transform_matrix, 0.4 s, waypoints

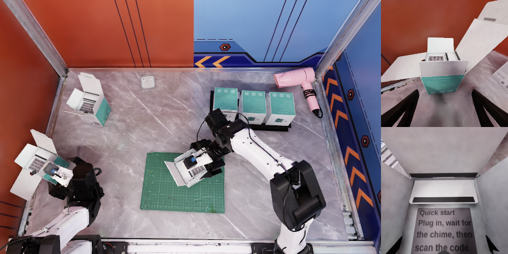R 276 -24 86, -24 58 -78, 86 49 10, 81. L 253 446 90, 48 82 -31, 87 -49 6, 93. Camera 6 -14 950, 44 1 -90, 1 -100 -1
right matrix: -0.442 0.864 -0.240 0.276 0.650 0.493 0.579 -0.024 0.619 0.099 -0.779 0.086; gripper: 0.081
left matrix: 0.102 0.871 0.480 0.253 0.294 -0.488 0.822 0.446 0.950 0.057 -0.306 0.090; gripper: 0.093

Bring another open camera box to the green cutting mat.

right matrix: -0.414 0.860 -0.297 0.263 0.580 0.501 0.643 -0.014 0.701 0.094 -0.707 0.101; gripper: 0.075
left matrix: 0.100 0.871 0.481 0.253 0.293 -0.488 0.822 0.446 0.951 0.059 -0.304 0.091; gripper: 0.094
